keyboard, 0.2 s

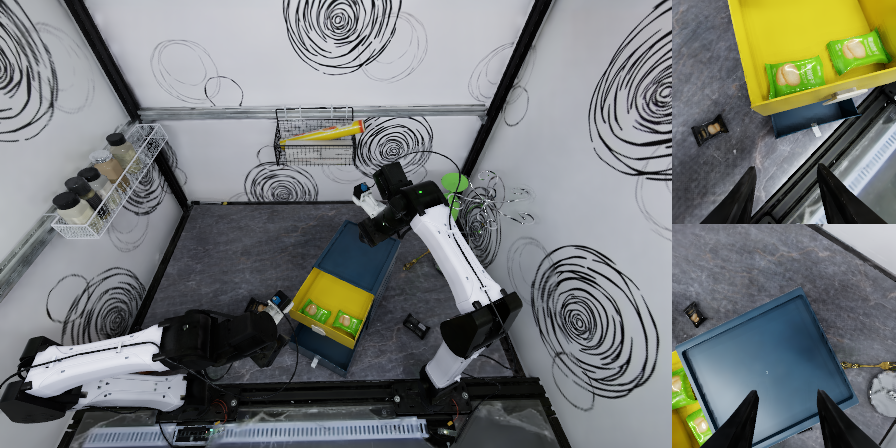R 99 588 493, -28 89 36, 81 1 59, 52. L -131 685 260, 39 80 45, 77 -1 -64, 56. Camera 884, 1 74 67, 100 -1 0

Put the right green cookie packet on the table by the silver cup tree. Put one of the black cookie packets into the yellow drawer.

R> a9 f4 s22 k1 q3 x1 L> a23 f4 w14 k1 e5 j2
